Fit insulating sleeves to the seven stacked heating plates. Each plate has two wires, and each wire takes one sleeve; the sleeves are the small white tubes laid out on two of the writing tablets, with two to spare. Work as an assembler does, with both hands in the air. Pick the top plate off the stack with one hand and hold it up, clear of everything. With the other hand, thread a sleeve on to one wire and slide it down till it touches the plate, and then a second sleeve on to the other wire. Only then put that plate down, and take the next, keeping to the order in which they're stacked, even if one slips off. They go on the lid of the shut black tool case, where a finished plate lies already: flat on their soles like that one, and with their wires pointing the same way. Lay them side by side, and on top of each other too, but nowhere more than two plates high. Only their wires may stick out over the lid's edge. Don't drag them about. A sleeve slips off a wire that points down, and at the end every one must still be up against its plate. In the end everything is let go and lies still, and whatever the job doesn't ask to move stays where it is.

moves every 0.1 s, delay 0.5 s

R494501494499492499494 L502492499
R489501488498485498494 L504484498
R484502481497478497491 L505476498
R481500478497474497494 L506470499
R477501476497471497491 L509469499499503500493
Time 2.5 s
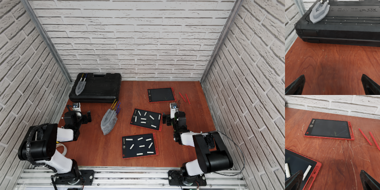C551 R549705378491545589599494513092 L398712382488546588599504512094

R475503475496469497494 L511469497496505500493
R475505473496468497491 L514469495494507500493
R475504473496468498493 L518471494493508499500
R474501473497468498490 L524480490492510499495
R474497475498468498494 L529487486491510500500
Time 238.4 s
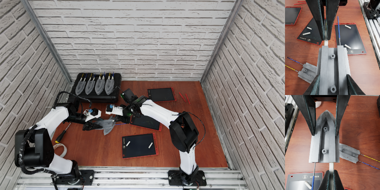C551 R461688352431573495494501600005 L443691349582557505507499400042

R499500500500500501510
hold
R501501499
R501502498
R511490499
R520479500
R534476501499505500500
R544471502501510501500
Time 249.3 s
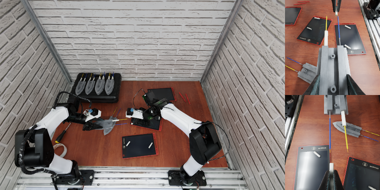C551 R489687348433574497495500600005 L443691349582557505507499400042

R500496500
R500496501
R500496501
R500497501
hold
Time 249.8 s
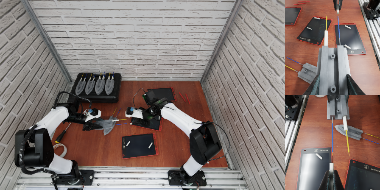C551 R488686346431572494494502600005 L443691349582557505507499400042

hold
hold
hold
R498501501
R495501501
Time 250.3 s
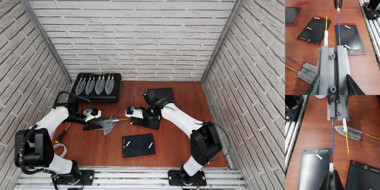C551 R488685346431572495494501600005 L443691349582557505507499400042

R493501501
R491502502
R493503503
R496505504
R498507505
R498507505
R498507505
R498507505
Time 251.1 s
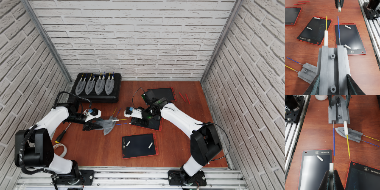C551 R486683346430571494493501600005 L443691349582557505507499400042

R499507504
R499507503
R500505502
R500503501
hold
hold
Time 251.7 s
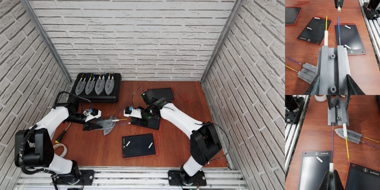C551 R486684346430571495494501600005 L443691349582557505507499400042

hold
hold
R498501499
R495501499
R493501500
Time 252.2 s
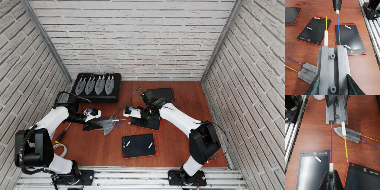C551 R485685347431572495494501600005 L443691349582557505507499400042

R495500500
R497498502
R499497502
R499497502
R499497502
R499497502
R499498501
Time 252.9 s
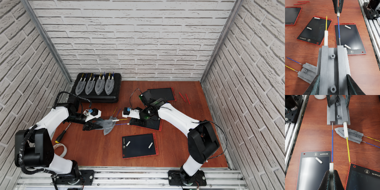C551 R484686346431572494494502600005 L443691349582557505507499400042

hold
hold
hold
R487501499
R474502498
R463503497
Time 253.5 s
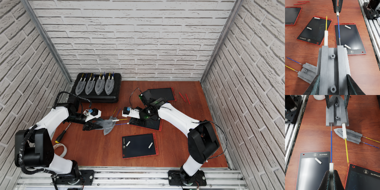C551 R483685347431572495494501600005 L443691349582557505507499400042

R463504498
R469503501
R478500501
R481499501
R484500501
R484501501
R486501501
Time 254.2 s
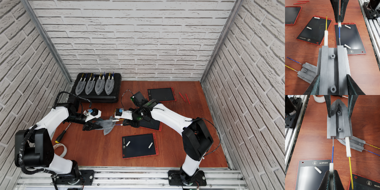C551 R471687345432573494493501600005 L442691349582558505507499400042

R488501501
R489500501
R489500501
R490501501
R492501501
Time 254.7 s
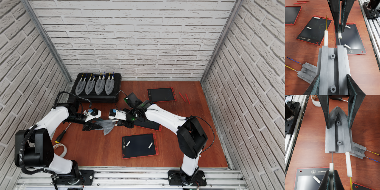C551 R465687345431572494493501600005 L442691349582558505507498400042

R495501501
R497500501
R498500501
R498500501
R498500501
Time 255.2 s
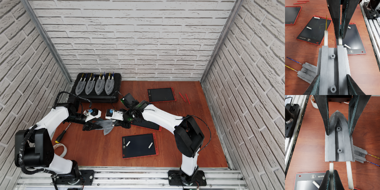C551 R461688345431572495494501600005 L442691349582558505507498400042

R498500501
hold
hold
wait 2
R499500500500499501514
R499500500500499501513
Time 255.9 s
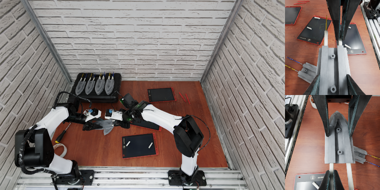C551 R461688345431572495494501600005 L442691349582558506507499400042

R499500500500499501510
hold
R502499498
R502499498
R510487499
R518476500
R531473501500505500500
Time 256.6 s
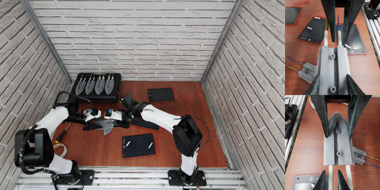C551 R460688345431572495494501600017 L442691349582557506508499400042

R542472502501511500500
R549478502502518501500
R551488502500523499500
R549498507500527499500 L494493512500493501490
R547500513501529499500 L488486525499486501490
R534500514502523499500 L489486524500488501490
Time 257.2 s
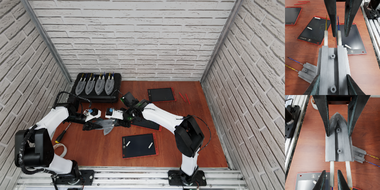C551 R465683346430571497496500600017 L442691349582557506508499400042

R531500516502522500500 L485482534503484502490
R531502518503523500500 L483481539503482503490
R532505516502522500500 L483482538503483503490
R529504516502520500500 L480481544504481504490
R524502517503518500500 L477484547504478505490
